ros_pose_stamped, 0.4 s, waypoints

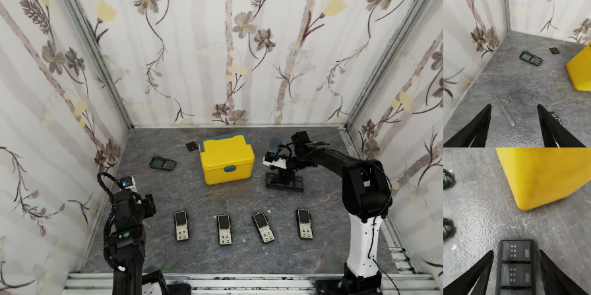R 428 -126 58, 9 60 -79, 98 -17 -2, 68. L 279 387 162, 78 20 -59, 25 -97 0, 70. Camera -100 94 904, 63 0 -78, -2 -100 -2
right_pose: {position: {x: 0.4279, y: -0.1259, z: 0.0577}, orientation: {x: -0.728, y: -0.607, z: -0.241, w: 0.211}}
right_gripper: {position: 0.0680}
left_pose: {position: {x: 0.2785, y: 0.3871, z: 0.1622}, orientation: {x: -0.884, y: -0.114, z: -0.450, w: 0.056}}
left_gripper: {position: 0.0696}

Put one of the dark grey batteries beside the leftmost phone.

right_pose: {position: {x: 0.4282, y: -0.1277, z: 0.0394}, orientation: {x: -0.728, y: -0.605, z: -0.249, w: 0.205}}
right_gripper: {position: 0.0679}
left_pose: {position: {x: 0.2785, y: 0.3870, z: 0.1624}, orientation: {x: -0.883, y: -0.114, z: -0.451, w: 0.056}}
left_gripper: {position: 0.0700}
